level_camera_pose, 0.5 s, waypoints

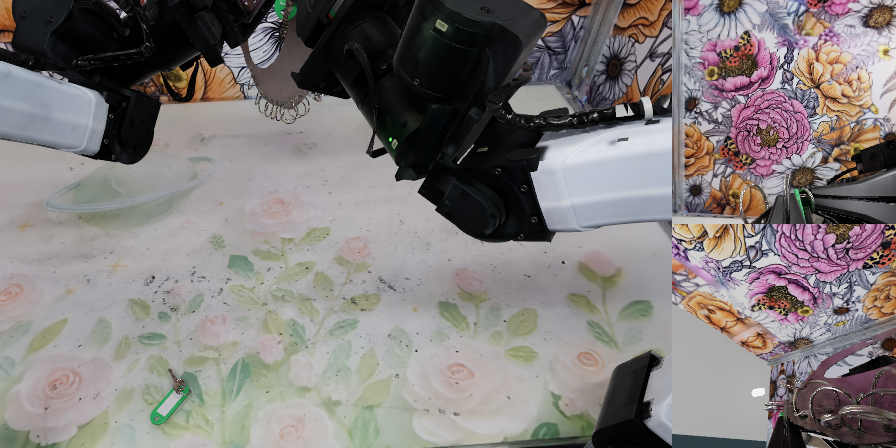R -25 144 441, -45 -28 85, -58 82 -4, 2. L -52 145 462, 92 -39 9, 8 -3 -100, 2. Camera 512, -1 71 71, 100 2 0
R494536360455472585442582496002 L487536366592461509508497400002

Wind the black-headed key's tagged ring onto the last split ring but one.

R493530354447454571434575499000 L487530359592461502501498400000
